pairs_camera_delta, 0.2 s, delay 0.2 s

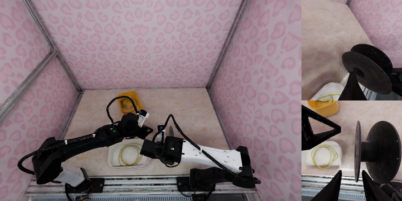R 50 245 710, -5 17 98, 100 -4 6, 47. L 1 174 789, 77 11 63, 62 8 -78, 0. Camera 883, -2 -65 -76

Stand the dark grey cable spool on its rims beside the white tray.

R: position x=+15 y=-17 z=-41 rotation rx=+9.0 ry=+4.1 rz=+1.3 grip=+1 | L: position x=-19 y=-7 z=-19 rotation rx=-0.1 ry=-0.1 rz=+0.3
